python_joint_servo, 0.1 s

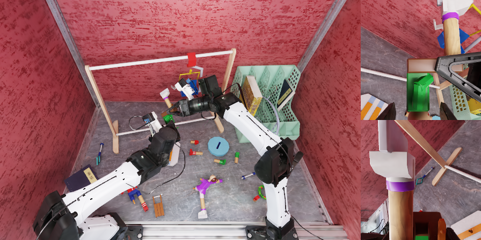R joints 32 122 124 -39 -46 16, 408 94 305, 9 90 -42, 68 -37 -63, 47. L joints -44 71 53 -3 -38 -49, 345 113 285, 96 -8 -28, 10 -82 56, 46. Camera -119 73 890, 63 -1 -77, 0 -100 2
right.servo_j([0.558, 2.128, 2.159, -0.677, -0.811, 0.275])
right.gripper.move(0.047)
left.servo_j([-0.761, 1.244, 0.928, -0.054, -0.658, -0.862])
left.gripper.move(0.046)

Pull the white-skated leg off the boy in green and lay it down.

right.servo_j([0.558, 2.128, 2.159, -0.677, -0.810, 0.275])
right.gripper.move(0.002)
left.servo_j([-0.724, 1.313, 0.945, 0.009, -0.620, -0.843])
left.gripper.move(0.047)
